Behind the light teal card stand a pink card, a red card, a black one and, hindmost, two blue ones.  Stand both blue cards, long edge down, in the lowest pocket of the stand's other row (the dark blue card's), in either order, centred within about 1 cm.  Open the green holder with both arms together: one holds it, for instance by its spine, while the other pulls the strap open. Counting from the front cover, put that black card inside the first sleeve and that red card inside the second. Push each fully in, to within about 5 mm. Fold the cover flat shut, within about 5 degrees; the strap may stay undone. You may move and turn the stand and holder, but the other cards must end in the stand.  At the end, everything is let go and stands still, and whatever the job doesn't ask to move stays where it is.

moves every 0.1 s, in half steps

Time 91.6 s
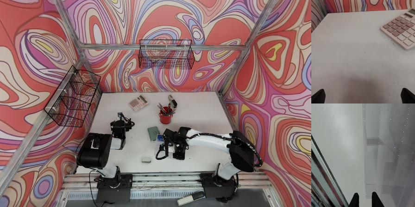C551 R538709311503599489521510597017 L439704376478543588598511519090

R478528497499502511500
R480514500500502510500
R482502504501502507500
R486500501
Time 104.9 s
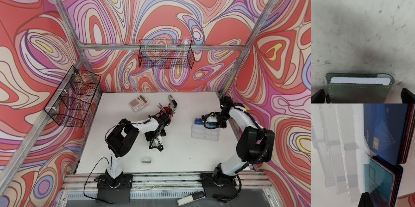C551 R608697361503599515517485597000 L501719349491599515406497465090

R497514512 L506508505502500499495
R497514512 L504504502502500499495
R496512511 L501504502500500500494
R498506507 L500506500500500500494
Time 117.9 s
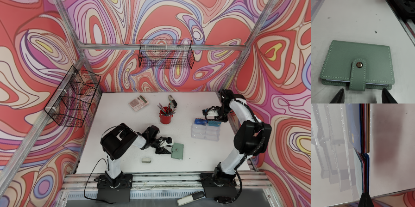C551 R609691367501600509517491598000 L529717325585551484487491401043

L511470511515506483500
L511466511513506485500
L511468511513506485500
L510468510512506486500
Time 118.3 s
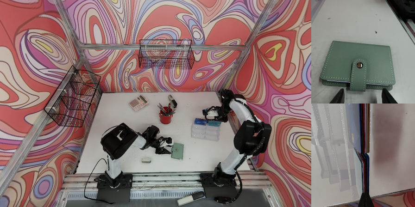C551 R609691367501600509517491598000 L529717325585550484486492401043

L510468510512506486500
L510472510510506487500
L507474509509504488500
L506480508507502492500
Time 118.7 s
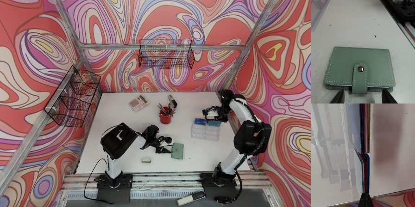C551 R609691367501600509517491598000 L530715326587547484484495401043

L505484506506500495500
L505488504
L504490505
L502494503
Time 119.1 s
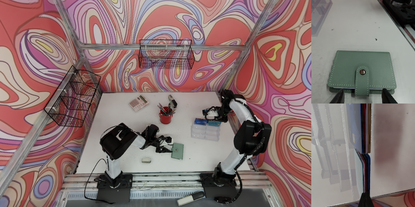C551 R609691367501600508517491598000 L530713327588545484484498401043

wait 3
R501500502
hold
R501504502
R501508502
R500510500
R500510503
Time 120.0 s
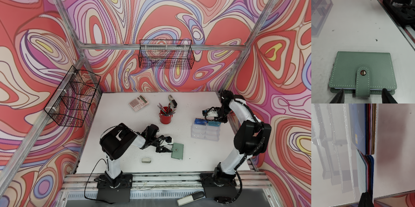C551 R609692366501600507517493598000 L530713327588545485484498401043

R501506504
R502502506
R501502504
R501502502
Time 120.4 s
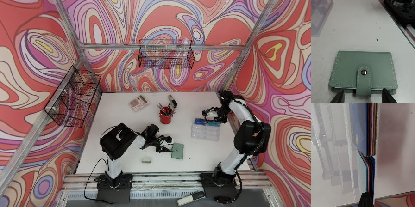C551 R609692366501600507517492598000 L530713327588546485484498401043

R500502500
R500502497
R499500496
R499500493
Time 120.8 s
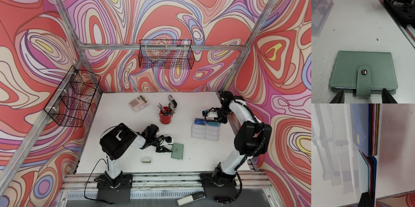C551 R609692365501600508517492598000 L530713327588546485484498401043

R499500493
R498500491
R499498488
R498498484
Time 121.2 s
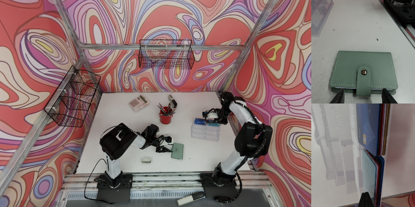C551 R608692363501600508517492598000 L530713327588546485484498401043

R498498484
R499500486
R499500493
hold
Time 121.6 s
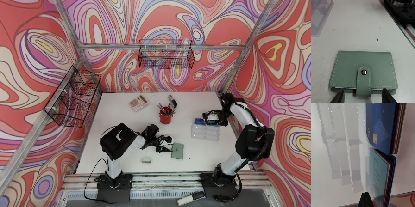C551 R608692361501600508517492598000 L530713327588546485484498401043

R500502500
hold
hold
hold
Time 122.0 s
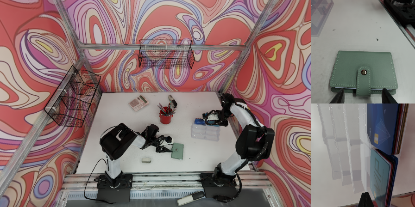C551 R608692360501600508517492598000 L530713327588546485484498401043

R500490500506498498500
R502480499509498498500
R502480509506498498500
R505486519500498500500
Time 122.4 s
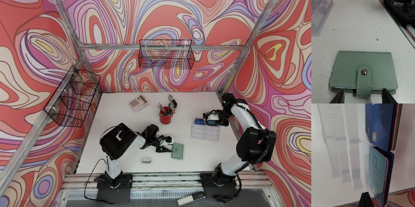C551 R608690360502599512517488598000 L530713327588546485484498401043

R505494526494498499500
R506502528493500501500
R504512522490500500500
R504514515490500500500
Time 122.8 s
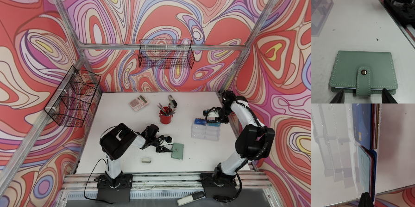C551 R609689364502599512517487598000 L530713327588546485484498401043

R505512516493500501500
R505512519493500501500
R505512516493500501500
R504512512493498501500
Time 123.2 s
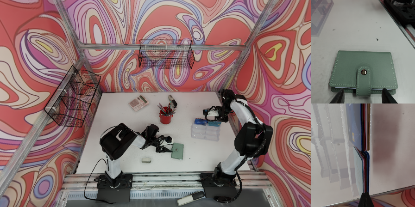C551 R609689367502599511517489598000 L530713327588546485484498401043

R502512506
R502510503
R501508504
R501510504
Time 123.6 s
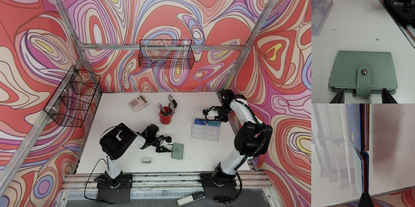C551 R609690367502599510517490598000 L530713327588546485484498401043

R502508503
R501506502
hold
hold
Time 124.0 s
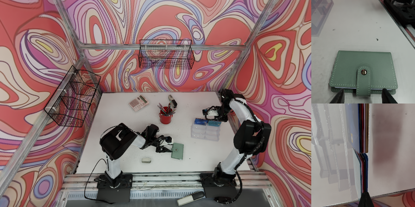C551 R609690367501600509516491598000 L530713327588546485484498401043

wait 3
R500500497
R501502494
R499502496
R499504496
R499506496
R499508496
R499510496
R501512494
R499514493
R501514494
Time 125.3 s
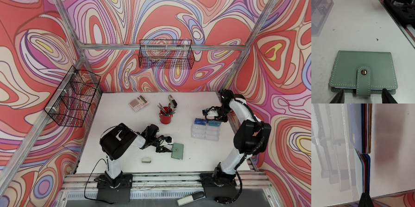C551 R609691367501600508516492598000 L530713327588546485484498401043

R499514496
R500514497
R500514497
R500514497
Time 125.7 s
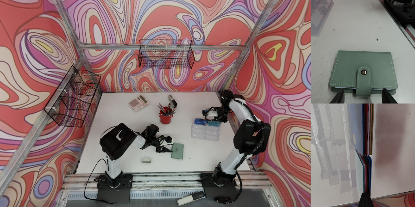C551 R609692367501600508516492598000 L530713327588546485484498401043

R500512497
R500510497
R500510497
R500510497
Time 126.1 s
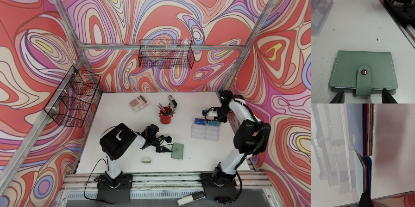C551 R609692367501600508516492598000 L530713327588546485484498401043

R500500500
R500500500
R499500496
R499500496
R499500493
R498500491
R499500488
R499500488
R499500486
R498500484
R498500484
R498500484
R498500481
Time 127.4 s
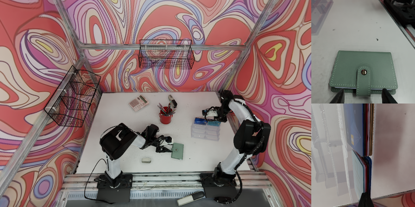C551 R609693368502599510516490598000 L530713327588546485484498401043

R497500480
R497500480
R496500482
R496500482
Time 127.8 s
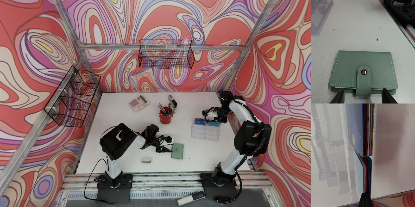C551 R609692367502599510516490598000 L530713327588546485484498401043

R498500481
R497500480
R497500480
R496500475
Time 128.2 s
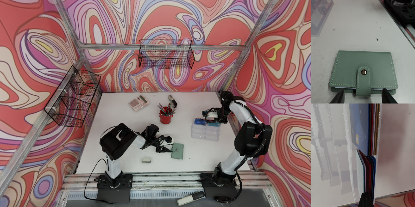C551 R609692365502599510516490598000 L530713327588546485484498401043

R495500471
R494502469
R495502471
R497502480
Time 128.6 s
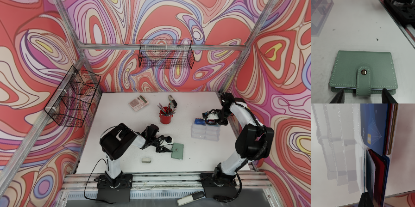C551 R608692362502600510516490598000 L530713327588546485484498401043

R497502487
R499500488
R499500488
R499500488
R499500488
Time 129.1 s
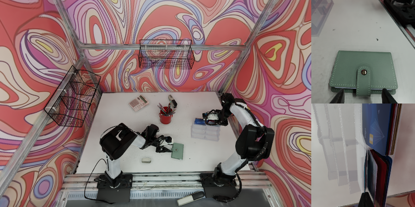C551 R608692362502599510516490598000 L530713327588546485484498401043

R497490487500502500500
R497480487504502499500
R500480500502502499500
R503480513500502500500
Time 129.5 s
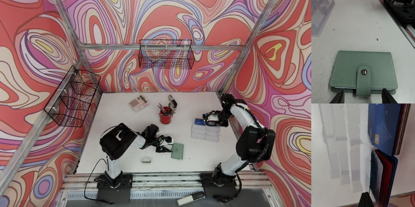C551 R608692359501600508516492598000 L530713327588546485484498401043

R506480531500502500500
R506484541
R508494539
R506496534
